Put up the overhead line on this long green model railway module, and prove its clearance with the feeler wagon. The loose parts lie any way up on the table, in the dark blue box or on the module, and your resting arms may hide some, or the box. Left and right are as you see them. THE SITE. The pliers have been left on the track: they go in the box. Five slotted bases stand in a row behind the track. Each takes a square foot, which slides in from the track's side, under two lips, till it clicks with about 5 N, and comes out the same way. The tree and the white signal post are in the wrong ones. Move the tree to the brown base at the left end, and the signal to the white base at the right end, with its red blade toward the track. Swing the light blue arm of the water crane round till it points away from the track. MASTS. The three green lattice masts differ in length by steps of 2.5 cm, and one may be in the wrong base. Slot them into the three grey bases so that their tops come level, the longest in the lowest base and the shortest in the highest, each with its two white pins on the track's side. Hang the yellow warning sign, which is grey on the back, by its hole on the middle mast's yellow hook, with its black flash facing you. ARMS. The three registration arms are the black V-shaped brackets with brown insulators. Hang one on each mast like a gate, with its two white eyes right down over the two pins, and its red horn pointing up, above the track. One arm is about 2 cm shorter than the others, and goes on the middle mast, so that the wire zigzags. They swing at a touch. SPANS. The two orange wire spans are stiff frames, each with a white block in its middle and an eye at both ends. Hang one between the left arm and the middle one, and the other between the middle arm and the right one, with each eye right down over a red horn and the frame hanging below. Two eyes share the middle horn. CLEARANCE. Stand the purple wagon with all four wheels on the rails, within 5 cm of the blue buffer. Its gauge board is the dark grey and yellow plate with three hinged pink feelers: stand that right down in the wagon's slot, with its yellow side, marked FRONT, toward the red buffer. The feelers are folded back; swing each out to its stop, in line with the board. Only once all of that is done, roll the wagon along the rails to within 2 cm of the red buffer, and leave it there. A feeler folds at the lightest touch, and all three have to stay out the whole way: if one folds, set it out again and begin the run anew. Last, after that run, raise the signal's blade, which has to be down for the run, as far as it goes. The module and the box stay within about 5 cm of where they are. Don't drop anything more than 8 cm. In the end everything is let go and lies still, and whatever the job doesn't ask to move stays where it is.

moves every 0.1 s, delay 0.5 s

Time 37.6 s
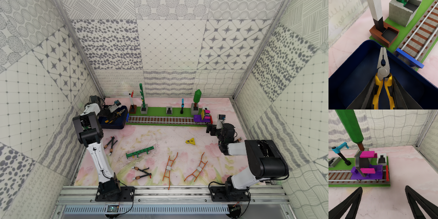C550 R590697384500538592600506498092 L418710413545578543560509421036

L493523502492497509490
L494520503493498509490
L496516505495499509490
L495512505497499508490
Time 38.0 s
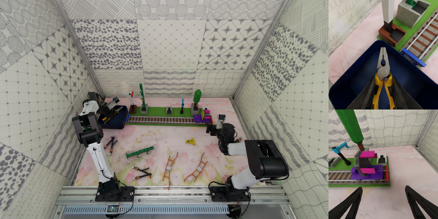C550 R590697384500538592600506498092 L414705415539581544564511424036

L494512505496499508490
L493514505496498508490
L494513505496499507490
L496512503497499505490
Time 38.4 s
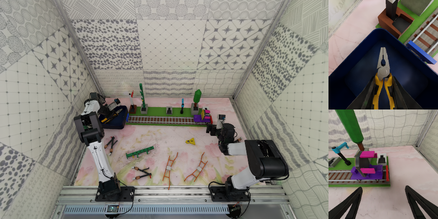C550 R590697384500538592600506498092 L412710414533586538566508425036

L496509504499499504490
L495506504500499503490
L495505505501499503490
L495505505501499503490
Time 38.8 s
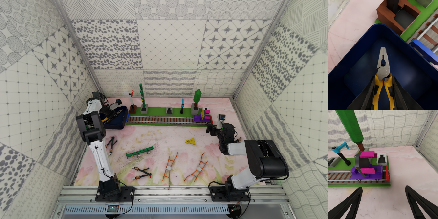C550 R590697384500538592600506498092 L412713415527590534565509424036

L496505505501499503490
L496505505
L497504505
L499502504
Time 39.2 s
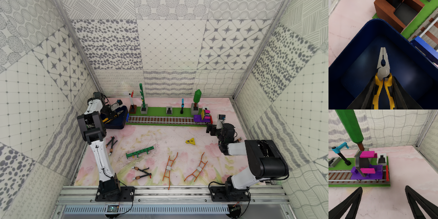C550 R590697384500538592600506498092 L412714414526591532565508424036

L500500503
L500498502
L500498501
hold
